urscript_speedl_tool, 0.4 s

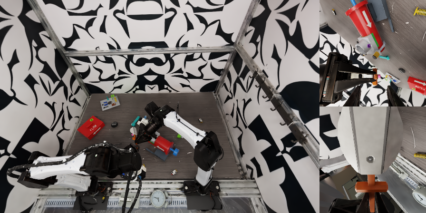R -131 683 315, -72 54 -43, 61 80 -1, 7. L -135 654 258, 24 71 66, -75 57 -35, 37. Camera 921, -2 78 62, 100 2 0

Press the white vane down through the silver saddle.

speedl(in_tool([0.000, 0.000, 0.000, 0.00, 0.00, 0.00]), a=5) # right
rq_move(255) # right
speedl(in_tool([-0.001, 0.001, 0.010, 0.00, -0.01, 0.00]), a=5) # left
rq_move(149) # left
